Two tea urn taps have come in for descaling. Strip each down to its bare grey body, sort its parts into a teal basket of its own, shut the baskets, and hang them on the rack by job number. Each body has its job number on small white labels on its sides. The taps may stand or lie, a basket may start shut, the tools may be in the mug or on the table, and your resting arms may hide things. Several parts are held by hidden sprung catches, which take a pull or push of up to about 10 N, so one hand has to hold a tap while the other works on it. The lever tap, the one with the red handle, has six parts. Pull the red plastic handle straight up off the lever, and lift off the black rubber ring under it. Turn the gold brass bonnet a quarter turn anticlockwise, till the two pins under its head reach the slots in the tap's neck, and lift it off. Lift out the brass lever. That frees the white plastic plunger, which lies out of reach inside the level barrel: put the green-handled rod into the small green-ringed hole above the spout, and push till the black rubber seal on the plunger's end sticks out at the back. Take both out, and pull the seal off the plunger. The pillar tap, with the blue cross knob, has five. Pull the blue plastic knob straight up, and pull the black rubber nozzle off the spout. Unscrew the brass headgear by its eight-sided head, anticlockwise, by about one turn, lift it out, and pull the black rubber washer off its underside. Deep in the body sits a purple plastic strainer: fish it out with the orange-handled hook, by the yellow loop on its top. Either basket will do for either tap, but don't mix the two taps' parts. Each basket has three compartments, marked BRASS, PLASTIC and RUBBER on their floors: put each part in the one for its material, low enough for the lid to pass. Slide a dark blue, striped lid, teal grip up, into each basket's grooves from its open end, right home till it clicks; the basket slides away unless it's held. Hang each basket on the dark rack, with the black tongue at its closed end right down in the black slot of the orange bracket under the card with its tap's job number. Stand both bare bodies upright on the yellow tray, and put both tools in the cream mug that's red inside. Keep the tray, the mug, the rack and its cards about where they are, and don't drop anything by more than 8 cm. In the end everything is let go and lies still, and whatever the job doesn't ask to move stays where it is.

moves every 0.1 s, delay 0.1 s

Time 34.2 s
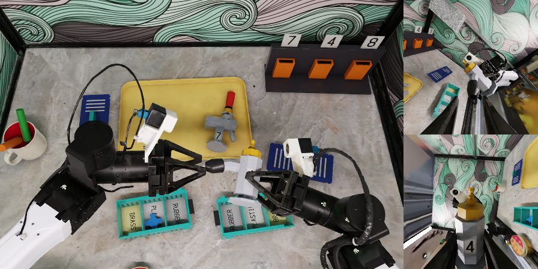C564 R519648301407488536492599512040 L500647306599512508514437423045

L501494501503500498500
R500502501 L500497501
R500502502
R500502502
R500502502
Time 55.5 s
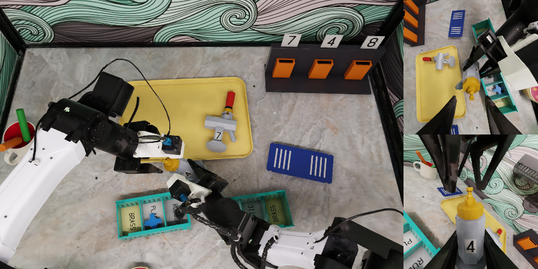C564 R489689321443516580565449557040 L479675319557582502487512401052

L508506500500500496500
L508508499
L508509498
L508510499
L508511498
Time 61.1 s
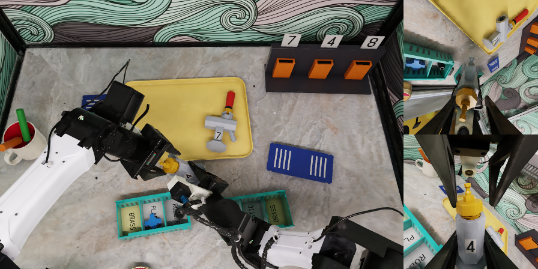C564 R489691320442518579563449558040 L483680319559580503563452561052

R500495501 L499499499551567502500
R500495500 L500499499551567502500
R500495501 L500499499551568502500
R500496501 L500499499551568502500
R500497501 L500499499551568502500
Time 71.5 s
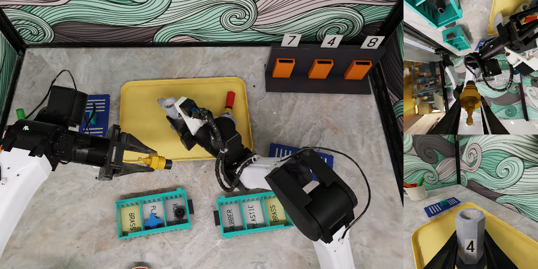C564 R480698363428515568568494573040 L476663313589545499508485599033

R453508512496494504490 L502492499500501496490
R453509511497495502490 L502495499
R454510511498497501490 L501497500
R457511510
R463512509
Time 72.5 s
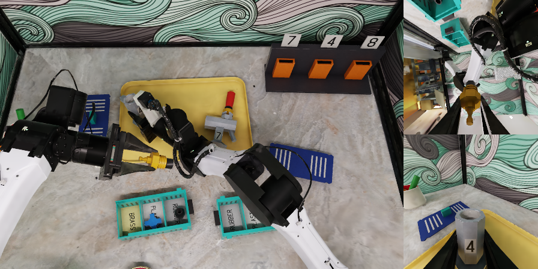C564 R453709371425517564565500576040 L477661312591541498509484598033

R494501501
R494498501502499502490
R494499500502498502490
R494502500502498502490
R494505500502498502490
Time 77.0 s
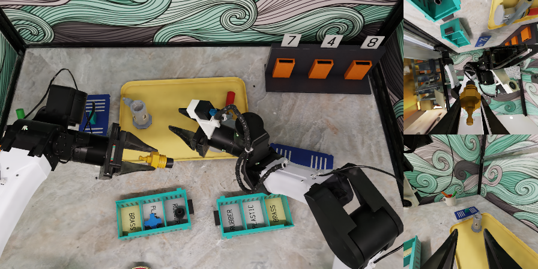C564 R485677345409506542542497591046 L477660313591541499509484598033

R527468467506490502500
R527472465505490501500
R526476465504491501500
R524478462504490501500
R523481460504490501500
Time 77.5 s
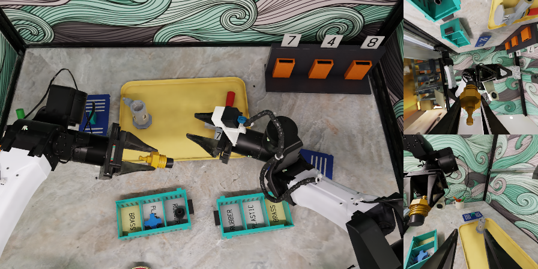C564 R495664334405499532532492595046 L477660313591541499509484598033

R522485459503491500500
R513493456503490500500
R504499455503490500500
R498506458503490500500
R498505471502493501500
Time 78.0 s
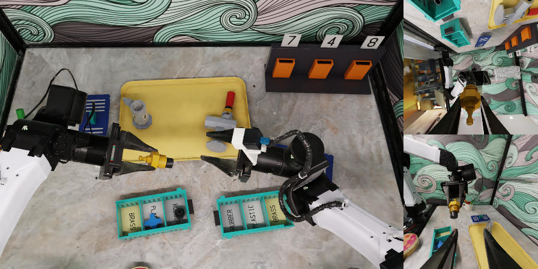C564 R501660319402497520520489597046 L477660313591541499509484598033

R492503482504495502500
R488502490505496502500
R485505492504496502500
R486508496503498501500
R489504498503499501500
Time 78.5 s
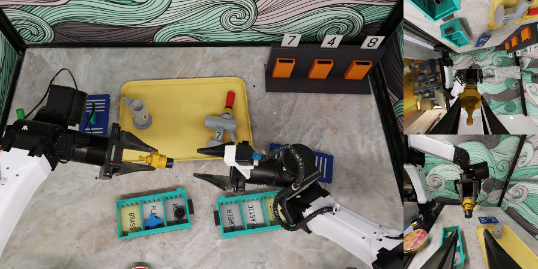C564 R496663313401496511512488599046 L477660313591541499509484598033

R492500499504499502500
R492499501504500502500
R492499501504500502500
R491497501504500502500
R493496502504501502500
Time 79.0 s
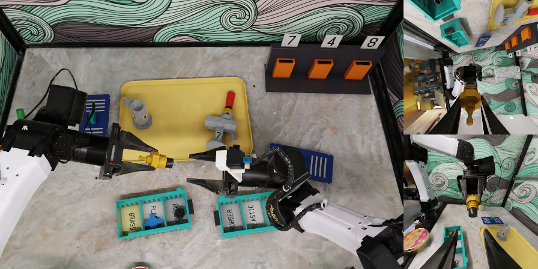C564 R493666311400496507508488599046 L477660313591541499509484598033

R495495503504501502500
R498494503504502502500
R499494503503502502500
R499494503503502502500
R499495503503502501500
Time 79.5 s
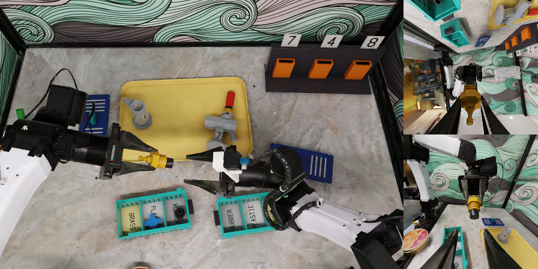C564 R492666311400495506507486599046 L477660313591541499509484598033

R499496503502502501500
R499498503
R500499502
hold
hold
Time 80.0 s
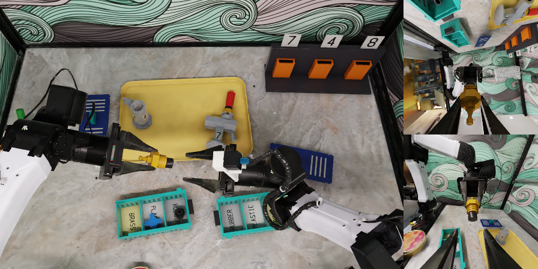C564 R491665312400494508508484598046 L477660313591541499509484598033

hold
hold
R492499501500501501500
R486498503
R483497504500501502500
R490498505
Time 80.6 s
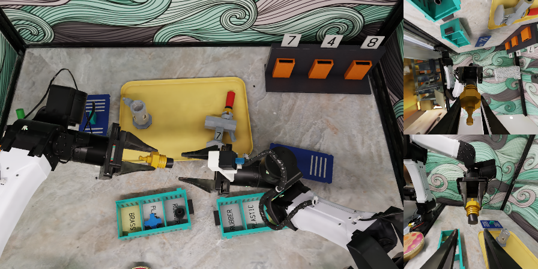C564 R488665312401493507508484598046 L477660313591541499509484598033

R493498504
R493498502
R491498501
R491499502
R492500502
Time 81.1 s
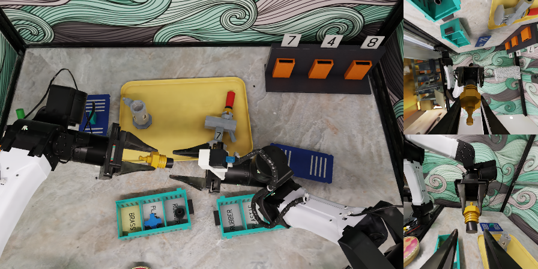C564 R484664313401492508509483598046 L477660313591541499509484598033

R492500503
R494501502
R496502501
R499503501
R500503501
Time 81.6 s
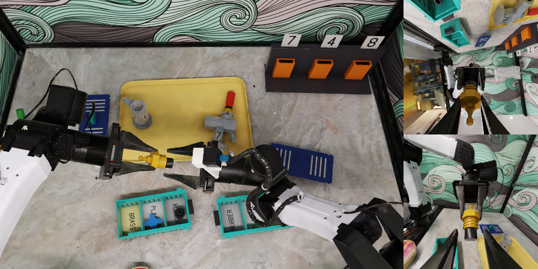C564 R482663313401491508510483598046 L477660313591541499509484598033

R500503501
R500503501
R500503501
R500503500
R500502500
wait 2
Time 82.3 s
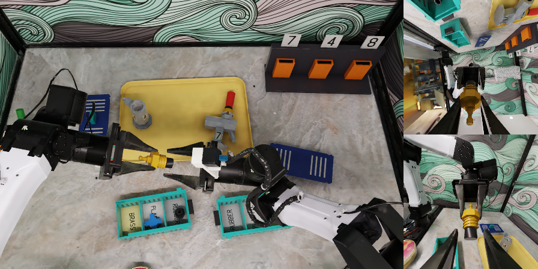C564 R482664313401492509510484598046 L477660313591541499509484598033

hold
hold
hold
R500500500501500500460
R500500500501500500460
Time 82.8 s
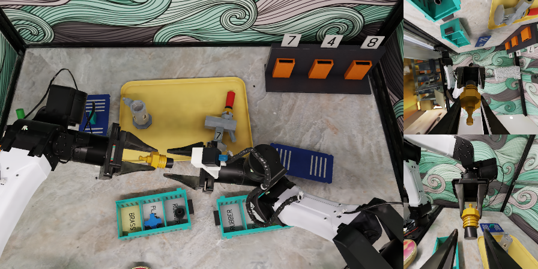C564 R482664313401492509510484598035 L477660313591541499509484598033

R500500499501500500477
R500499498501500501482
R500499499501500500482
R500499498501500500482
hold
hold
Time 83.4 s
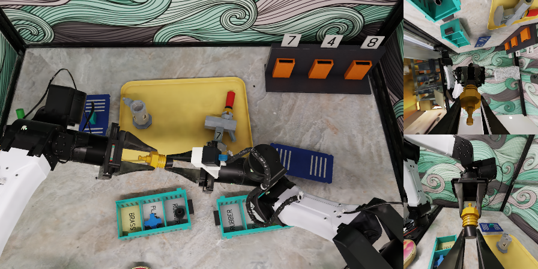C564 R482664314401493510511484598019 L476660313591541499508485598033

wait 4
R501501500 L500500501
R501502501499500500490 L499500501
R503507502498501498490 L498501503500499500490
R504511503497501497490 L497501503500498500490
R504514504496501497490 L497502503500498501490
R505516504495501496490 L496503504501498502490
R505519504494501495490 L495505505501497503490
R504522503493501494490 L494506506501497504490
R507523503493501494490 L494505506501497503490
R510523502493501495490 L494504505501497503490
R512522502494501495490 L495503504501497502490
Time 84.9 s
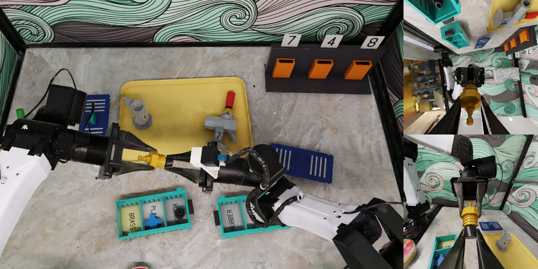C564 R482666314401494511512485598019 L476662313590543499508485599033

R513521501494500496490 L496501504
R512517500496499497490 L498499502
R510512500497499498490
R508506502
R505504502 L499500498
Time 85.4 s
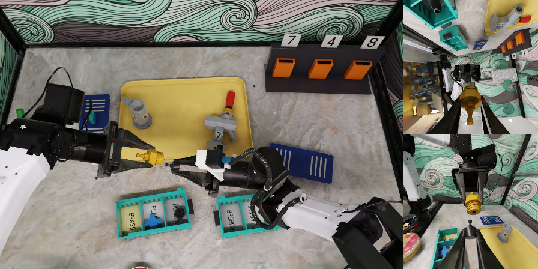C564 R485671314401498512512488599019 L475662315590545502506484598033

R505503502 L499500497
R505503502 L499500497
R505503502 L500501497
R504502502 L500501498
R502501501
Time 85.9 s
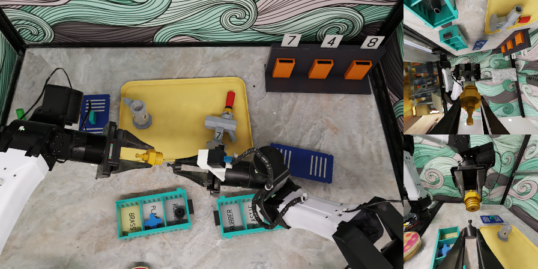C564 R486672314401498512512489599019 L475662314590544503505484598033

hold
hold
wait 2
L495503499504503507490
L491505498508505514490
L486507498512506520490
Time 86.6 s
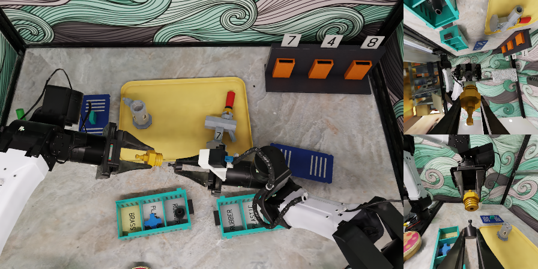C564 R486672314401498511511489599019 L474662314589546502507483598033

L484510499515507523490
L482515499515507525490
L482516498515508526490
L483514497516508527490
L482512498517508527490
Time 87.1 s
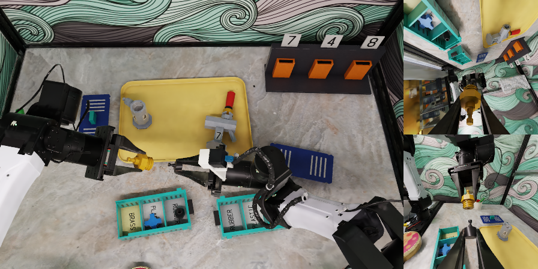C564 R486671314401498511511489599019 L469665313575566504519472594033

L481511498518508527490
L480510499518508527490
L481509501518508527490
L481510501518508527490
L480511502519508527490
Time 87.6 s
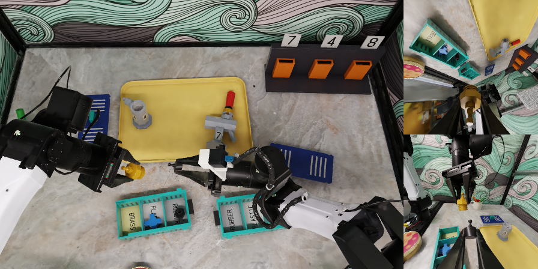C564 R486671314401498511511489599019 L465670310554583510537466586033

L480512502519507528490
L479514503518507528490
L480513505519506528490
L480513507519506528490
L481511508520506528490
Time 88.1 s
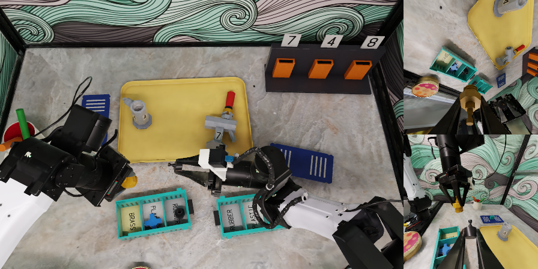C564 R486671314401498511511489599019 L461674306531593519557466575033

L481510509520506527490
L481509510521506527490
L481508510521505527490
L482506511522505527490
L482505511523505527490
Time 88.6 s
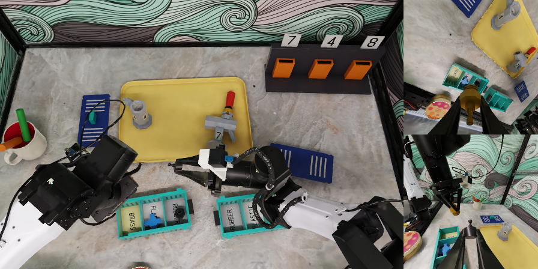C564 R486672314401498511511489599019 L457681303507594533574473562033

L483504511523505527490
L483502511523504527490
L484501511524504526490
L485500511524503526490
L486500510524503526490
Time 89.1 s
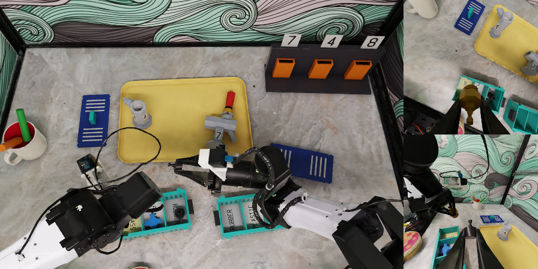C564 R486672314401498511511489599019 L454687301486586549587487548033

L487503507523502524490
L488510504522502522490
L493512502518501516490
L500508503515499510490
L505503505513498505490
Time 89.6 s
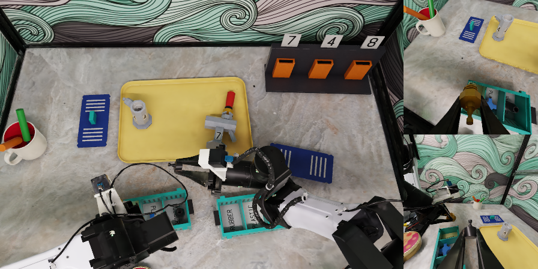C564 R486672314401498511511489599019 L452695297471573562591501541033

L505501505512499504490
L503501504510499504490
L501499504510500504490
L501499505509500505490
L500499505509501505490
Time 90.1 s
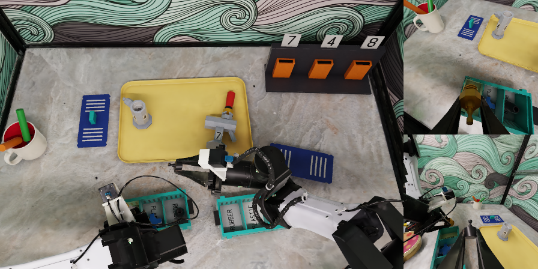C564 R486672314401498511511489599019 L454699296471571564590499543033

L501499505508501506490
L501498504508501506490
L500496506508501506490
L498494507508501506490
L497492508508502505490
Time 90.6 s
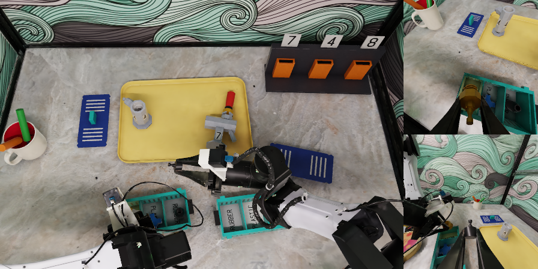C564 R486672314401498511511489599019 L456701295470571564590499544033

L497492508508502506490
L497492508508502506490
L496491508508502506490
L496492507507502506490
L497493505506501505490
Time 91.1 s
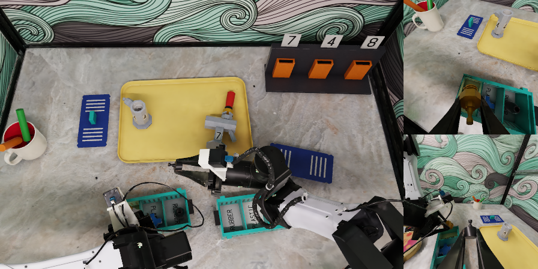C564 R486672314401498511511489599019 L456701295470569566590498543033

L497495504504501504490
L497497502503501503490
L498497501
L498499500
hold
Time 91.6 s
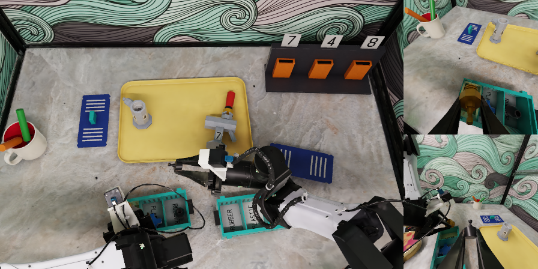C564 R486672314401498511511489599019 L455699297468564570591500542033

hold
hold
L500509499
L501517499
L502516499
L505517500
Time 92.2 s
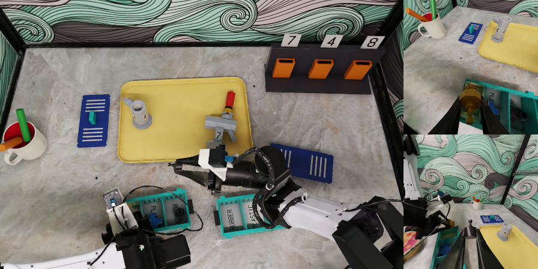C564 R486672314401498511511489599019 L454702296466564569591502542033

L507517501500500496490
L506518501500500496490
L506514501500500496490
L507512501500500496490
L507511501500500496490
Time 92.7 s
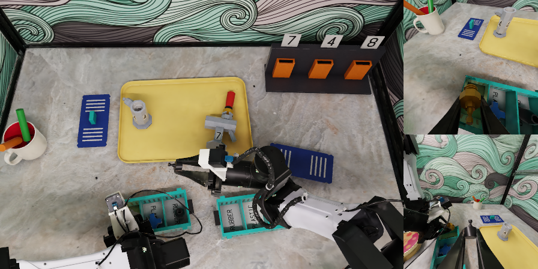C564 R486672314401498511511489599019 L453707296467564570591502542033

L506513501500500497490
L505513500500500497490
L505513500500500497490
L506511500500500497490
L506508501500500497490
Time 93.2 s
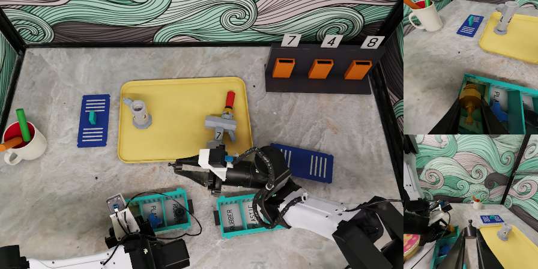C564 R486672314401498511511489599019 L453711296467564570591501541033

L506505501500499497490
L505504501
L504503500
L504503501499500498514
L504502500499500498508
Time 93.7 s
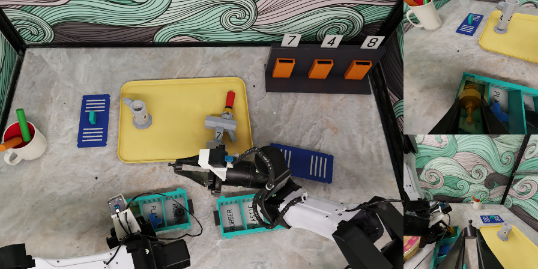C564 R486672314401498511511489599019 L454712296468564570591500542034

L503502500499500498506
L502502500
hold
hold
hold
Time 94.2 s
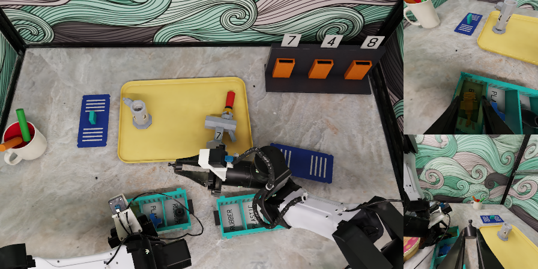C564 R486672314401498511511489599019 L455712296469564570591498542040

hold
hold
hold
hold
hold
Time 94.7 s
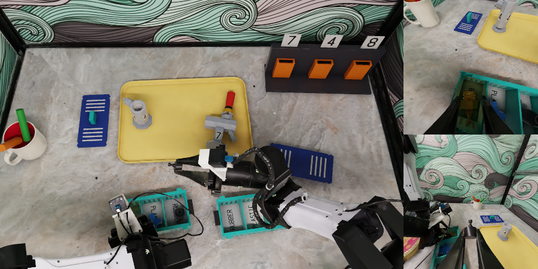C564 R486672314401498511511489599019 L455712296469565570591498541040

R499505497494502495490 L499490499
R499510493488504490490 L499480499
R498513489484505486490 L499470499
R498513486483505484490 L499464500
R498515486485504484490 L482468500498498501500
R498516490486504484490 L466473500496497501500
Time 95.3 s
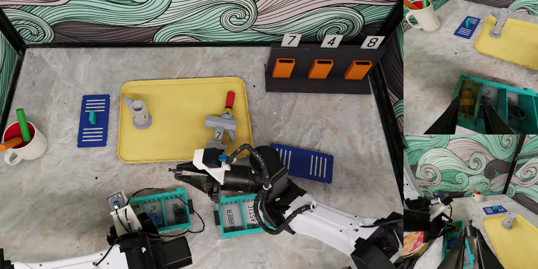C564 R486676312402512515515502599019 L456705296471566570591496541040

R498511492488504485490 L455476501495495500500
R498502494493503489490 L463484499495497501500
R498499493494502490490 L463488498494499502500
R498499492495502489490 L462489498493499502500
R497499491494501488490 L456485499493498500500
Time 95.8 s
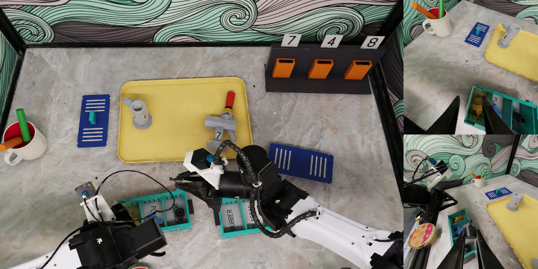C564 R487683309407532516522515597019 L444696298470570565588493548040

R497496492496501491490 L467488498494500500500
R498499490495501488490 L483496497495503502500
R498502487493501485490 L497501497496504503500
R498503485492500481490 L501502498497503502500
R499505485492500479490
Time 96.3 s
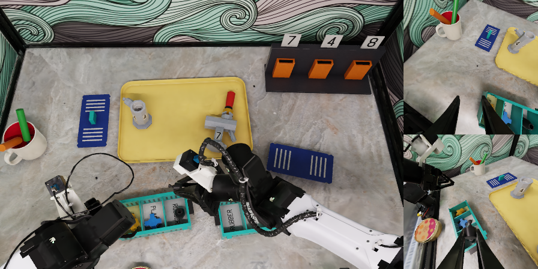C564 R486686306414549514526520594019 L433692297469573561586494551040

R501511484492500476490
R503519483490500474490
R505522482490499472490
R507521482491498472490 L501498501
R507519481493497472490
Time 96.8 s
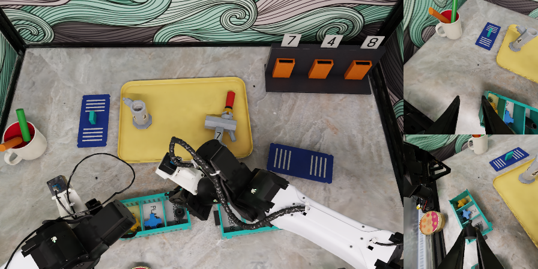C564 R484690302430571507532522592019 L433692297469574560587496550040

R508517481493497472490
R509513484495497479490
R510511485496497481490
R510509486497497482490
R505507486497496483490
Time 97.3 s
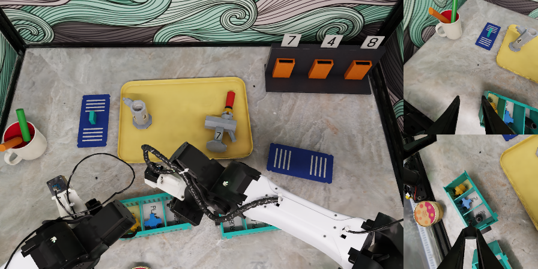C564 R485696298452587501536519591019 L433692297469574560587496550040

R504504488498496487490
R507504488498496486490
R507504488498495486490
R505504488498494485490
R506504487498495486490
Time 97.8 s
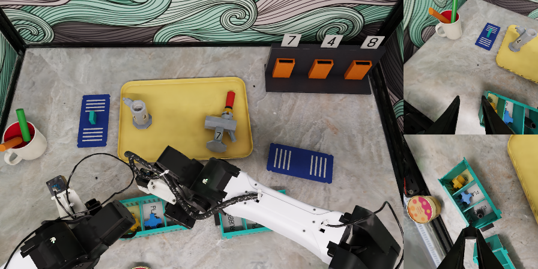C564 R484698296465594498537515592019 L433692297469574560587495550040

R507502488498496489490
R508499490498497492490
R507497492499497495490
R505497493499497496490
R504497493499497497490
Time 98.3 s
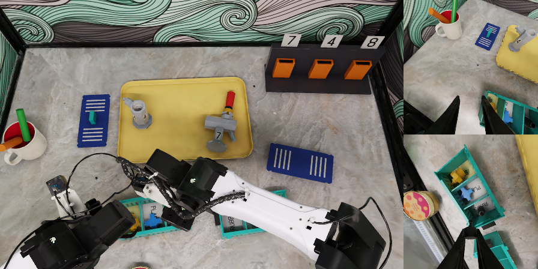C564 R485700295474596496536513592019 L433692297469574560587495550040

R503497493499497497490
R502497494499498498490
R501498496
R501500498
hold
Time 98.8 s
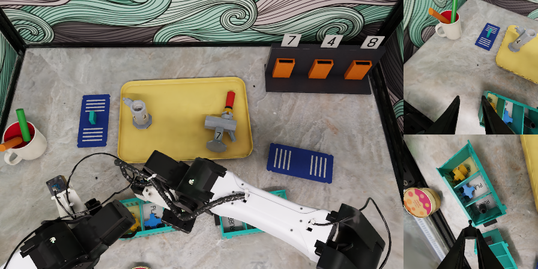C564 R486699293476597495534513593019 L433692297470574560587495550040

hold
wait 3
R498508501
R497516502
R497523502
R498526501500499500490
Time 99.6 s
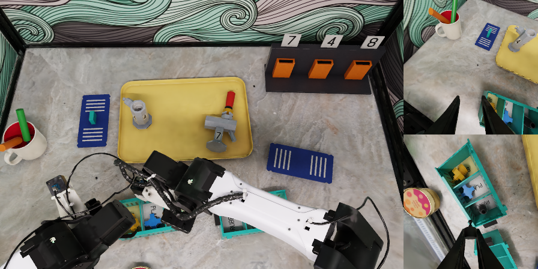C564 R485700294476597495534513593019 L433692297470574560587495550040

R499523501
R498515502
R498512502
R499512501
R500515500
